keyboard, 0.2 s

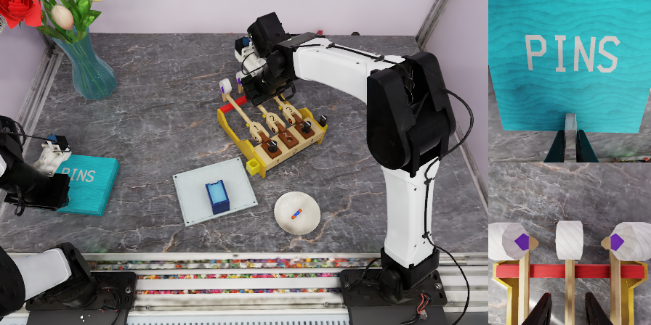R 36 623 566, -27 88 39, 83 1 56, 32. L -380 653 289, 2 99 13, 99 -1 -10, 10. Camera 709, 1 86 51, 100 -1 0

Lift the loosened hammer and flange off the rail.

R> a2 f4 w4 i1 j1 L> d5 r2 s2 x9
